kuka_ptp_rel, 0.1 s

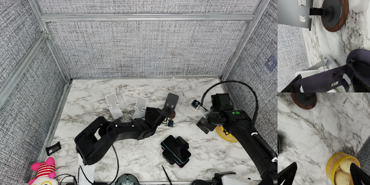R joints 6 68 54 -46 2 -42, 295 -281 169, 52 1 -86, 63 -68 37, 92. L joints -52 110 65 0 -32 61, 364 -18 93, 78 -14 -61, -60 10 -80, 83. Camera -140 57 896, 64 0 -77, -1 -100 -1

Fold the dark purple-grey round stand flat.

R: GRIP(91.9)
L: PTP_REL {A1 -0.47, A2 -0.15, A3 -1.93, A4 3.81, A5 -1.48, A6 0.72}
L: GRIP(66.2)
